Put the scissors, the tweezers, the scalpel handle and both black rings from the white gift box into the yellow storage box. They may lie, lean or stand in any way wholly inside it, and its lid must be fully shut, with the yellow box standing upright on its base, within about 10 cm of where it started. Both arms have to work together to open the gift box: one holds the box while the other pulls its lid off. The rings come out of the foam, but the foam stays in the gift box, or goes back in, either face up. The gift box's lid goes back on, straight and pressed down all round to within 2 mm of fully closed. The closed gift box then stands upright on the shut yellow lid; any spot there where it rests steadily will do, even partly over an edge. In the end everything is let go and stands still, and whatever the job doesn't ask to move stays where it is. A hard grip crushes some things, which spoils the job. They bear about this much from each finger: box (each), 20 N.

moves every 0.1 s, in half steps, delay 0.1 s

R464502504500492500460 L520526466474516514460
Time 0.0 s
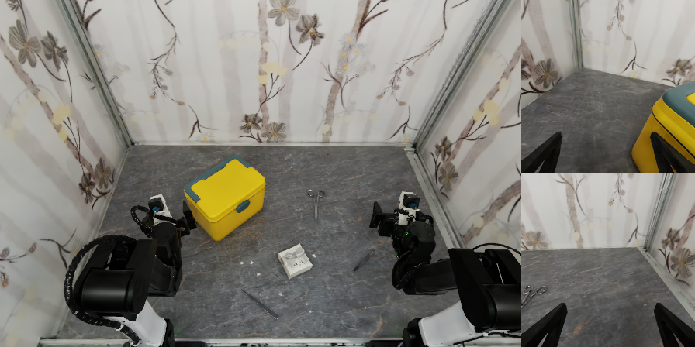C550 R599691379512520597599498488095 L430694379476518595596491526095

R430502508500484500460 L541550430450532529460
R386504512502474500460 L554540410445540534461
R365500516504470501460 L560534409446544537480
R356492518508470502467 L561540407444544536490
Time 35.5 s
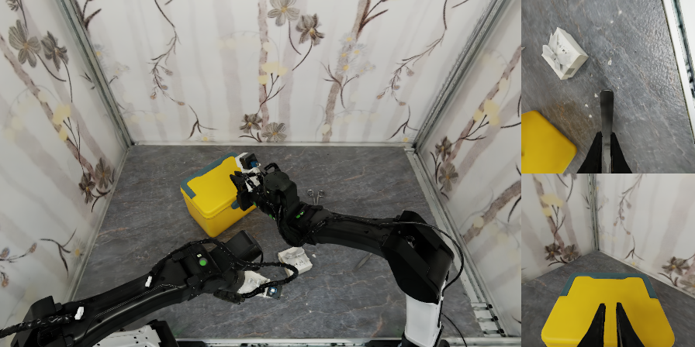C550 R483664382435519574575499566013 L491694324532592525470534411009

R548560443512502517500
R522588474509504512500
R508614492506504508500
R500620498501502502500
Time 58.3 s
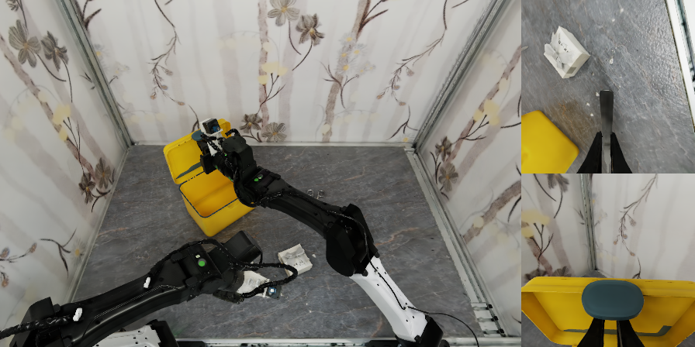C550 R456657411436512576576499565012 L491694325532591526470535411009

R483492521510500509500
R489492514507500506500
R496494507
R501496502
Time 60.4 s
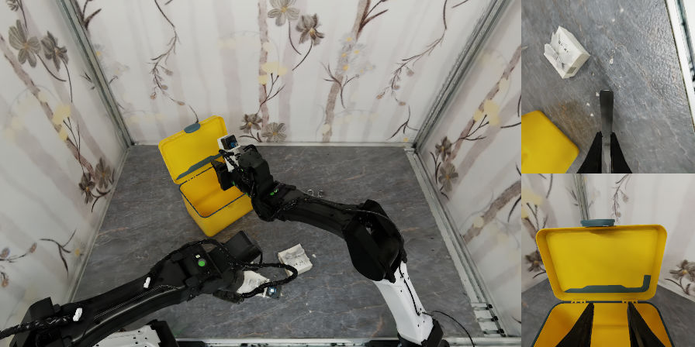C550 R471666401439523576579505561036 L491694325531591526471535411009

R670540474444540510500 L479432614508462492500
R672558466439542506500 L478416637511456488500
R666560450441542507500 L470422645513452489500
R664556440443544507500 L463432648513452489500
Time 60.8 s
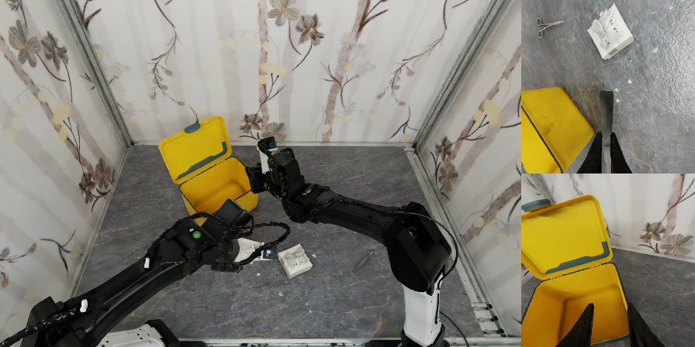C550 R497672397453542577588522542036 L486683344529588537493541409009

R662554431444546510500 L456444652513450489500
R661556427445548508500 L454448662516446485500
R660562422445548508500 L446452668520442484500
R659564416445548508500 L440456671522442485500
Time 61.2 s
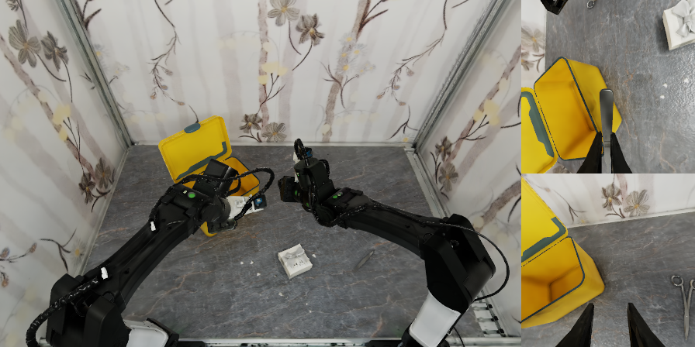C550 R521680388467562572593532515036 L478675367521585548520545413009

R655568409445548508500 L431470665522442487500
R648568401444548510500 L426480659521444490500
R640566395444548510500 L435488629518454494500
R637568388444550510500 L447490605515462495500
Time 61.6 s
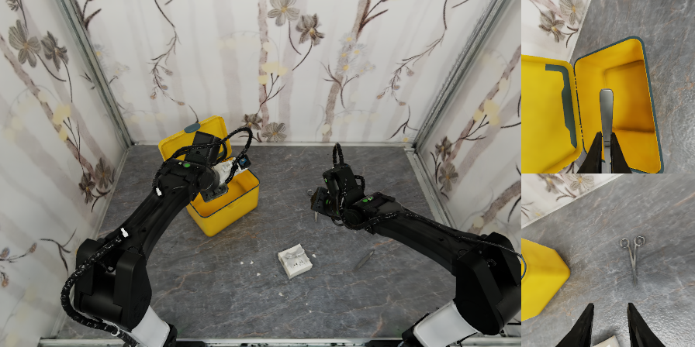C550 R545688377481578560592535483036 L466673391510580558545549425009

R631568381444550510500 L468488565513476497500
R628568376446548510500 L484484541511484496500
R617564379451546509500 L494486525509490498500
R608558388455544508500 L497486522509492498500
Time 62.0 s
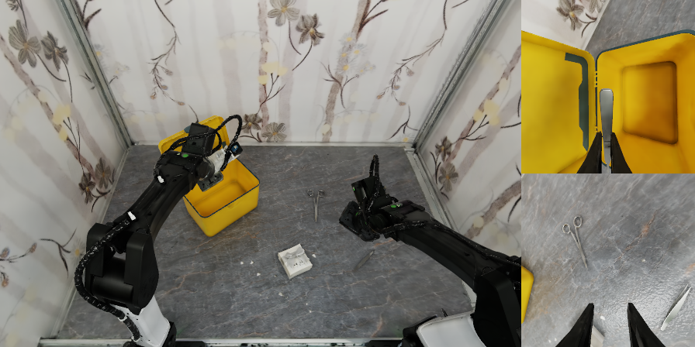C550 R566696363491590543582532452036 L461674398505579561553550431009

R583548407463536508500 L497488522508494500500
R565540425471530508500 L495488521508494500500
R536526445483518504500 L496492518506496499500
R516516459489510504500 L497496512
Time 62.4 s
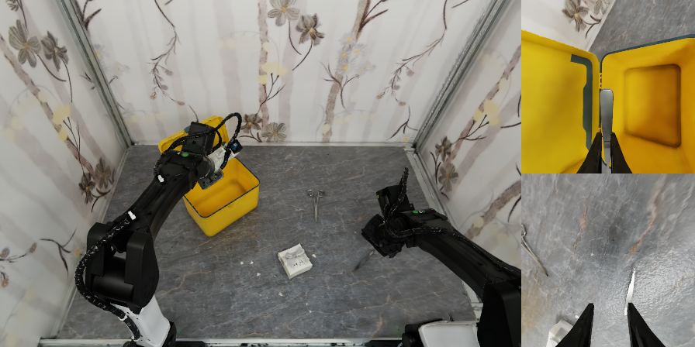C550 R580702354494595530569525432036 L461673400504577563554551434009

R503510468492504500500 L499498506
R504508472494504501500
R504508472494504499500
R504508474494504499500
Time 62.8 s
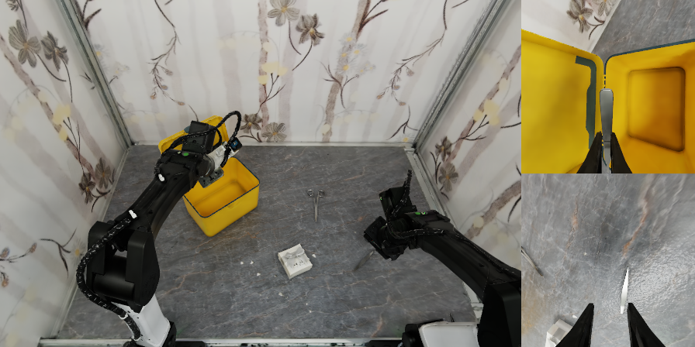C550 R580702352493596528568525431036 L461672401504576565555552435009

R505508479494502499500
R503506486
R502504492
R501502496
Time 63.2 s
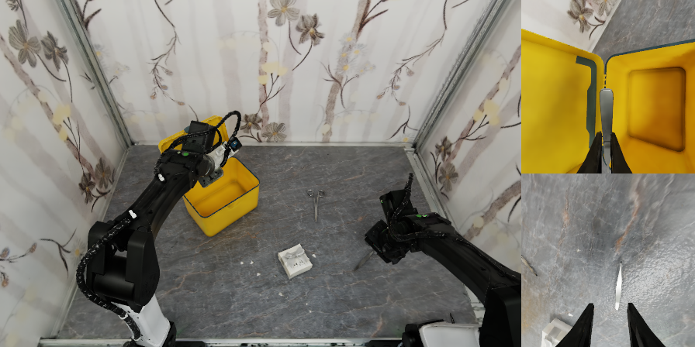C550 R581703349494596526567523429036 L461672401504576565555552435009

hold
hold
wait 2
R501524502488502497500 L500532500491498502500
R499548504479502495500 L500564500483496502500
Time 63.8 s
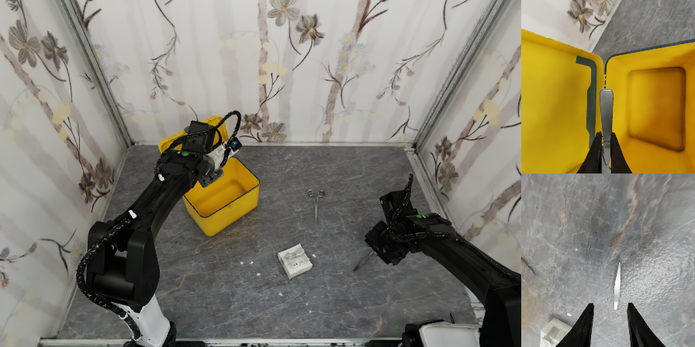C550 R581704349494597525567523429036 L461672401504576564555552435009

R499566504468504495500 L500596500475496502500
R498562510470504495500 L499608496472494504500
R496542518479502495500 L499610494472494504500
R496534518484502496500 L498610491472494504500
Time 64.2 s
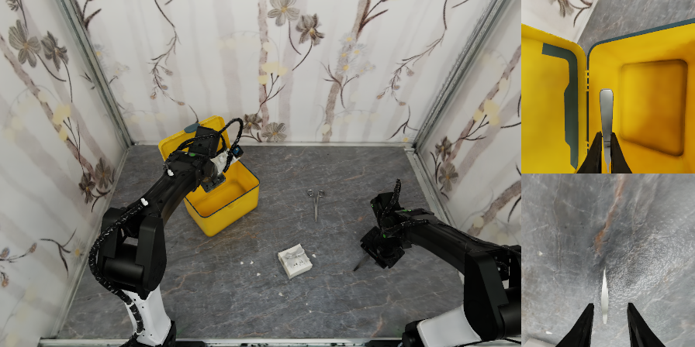C550 R581714347497600508566508425036 L461685402501583556556546431009

R496528516488500497500 L499612487472494504500
R497524512488500497500 L499612487472496504500
R497518514492500498500 L498600483474496504500
R497514514494500499500 L496590481477496503500
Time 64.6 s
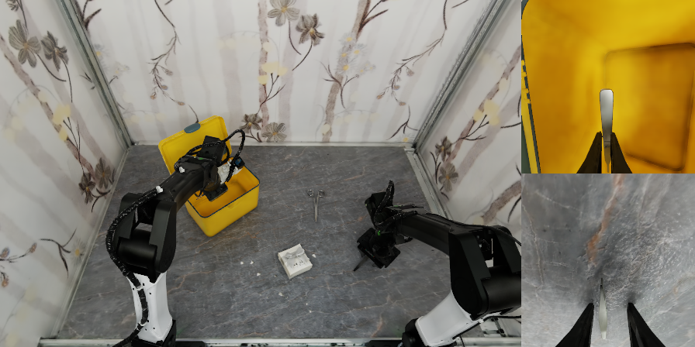C550 R581719347498600500565501424036 L461702402499590544556537426009

R497510514 L494578480479496503500
R496508509 L494570480481496504500
R496508509 L496550483485498503500
R498508510 L495530485491498502500
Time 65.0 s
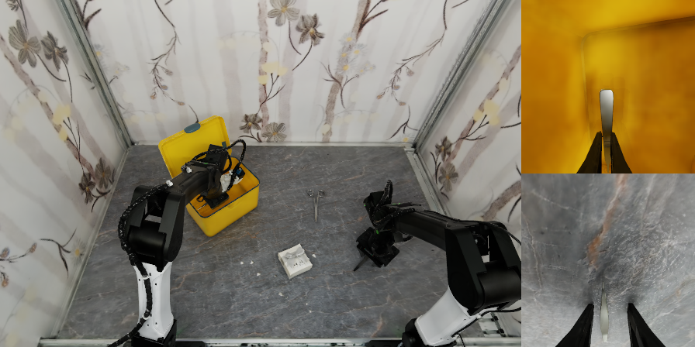C550 R581719348499600498565499424036 L460713400496594535557531424009

R498508510 L496512489
R496508509 L498508489
R496508509 L497510487
R496508507 L497510487
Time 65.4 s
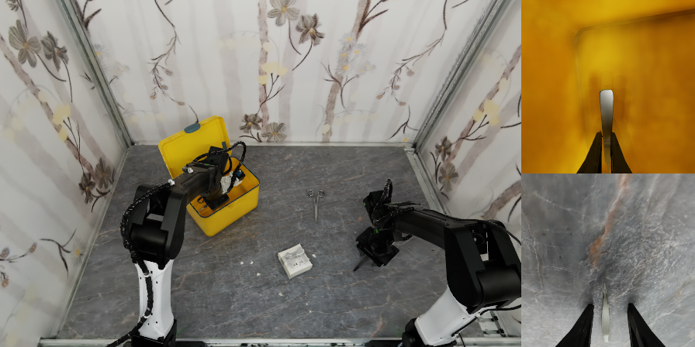C550 R581719348499600497565499424036 L460715400496594534557530424009

R499508506 L497508487
R497508505 L497508487
R497508503 L497508487
R497508503 L498506489
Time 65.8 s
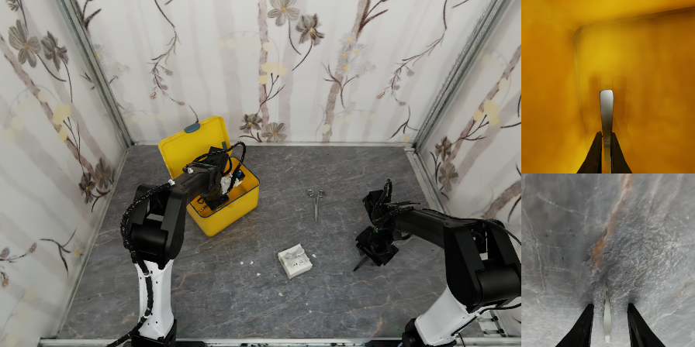C550 R581719348499600497565499424036 L460715400496594534558530424009

R499508504 L499504494
R500508502 L499500496
R500508502
R500508502
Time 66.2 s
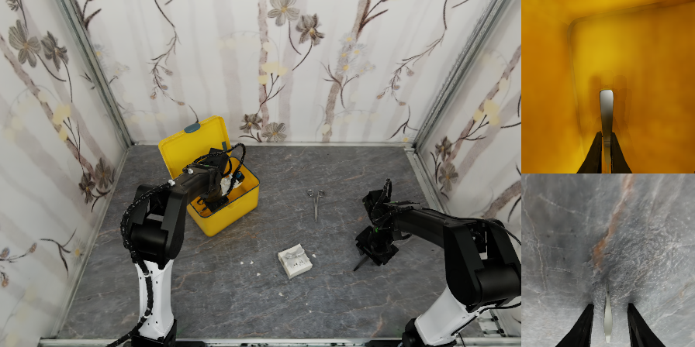C550 R581719349499600497565499424036 L460716399495594532557529424009

R500508502
R500508502
R500508502
R500508502
R500508502
R498508501
R500508502
R500508502500498500464 L501496502500500500522
R500508502500498500464 L501496502500500500522
